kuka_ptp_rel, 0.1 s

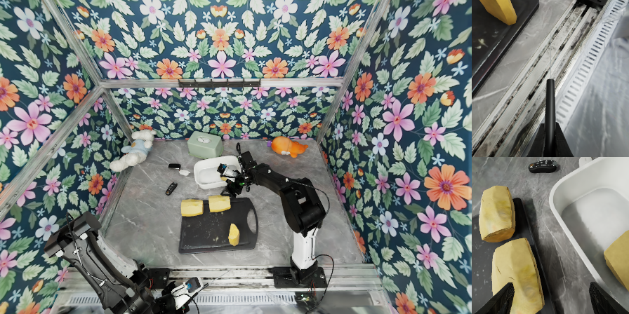R joints 28 110 76 -26 -36 -33, 353 -12 89, 7 70 -71, 95 -27 -18, 76. L joints -134 64 35 -46 -40 -68, -58 85 92, 33 -58 -74, -87 -50 1, 9. Camera -112 -63 889, 63 0 -78, -1 -100 -1

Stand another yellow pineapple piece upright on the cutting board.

R: PTP_REL {A1 -0.08, A2 -0.07, A3 -0.55, A4 -0.58, A5 -1.70, A6 -2.73}
R: GRIP(76.9)
L: GRIP(0.5)
